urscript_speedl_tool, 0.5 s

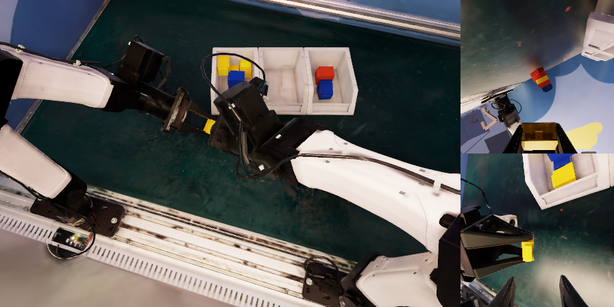R -16 563 323, -37 75 55, 85 51 -13, 43. L -57 603 366, 88 44 -20, 40 -43 81, 31. Camera 699, -1 90 44, 100 1 0

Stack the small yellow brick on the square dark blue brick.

speedl(in_tool([0.000, 0.000, -0.001, -0.01, 0.00, 0.00]), a=5) # right
rq_move(146) # right
speedl(in_tool([-0.001, 0.001, 0.001, 0.00, 0.00, 0.01]), a=5) # left
rq_move(255) # left
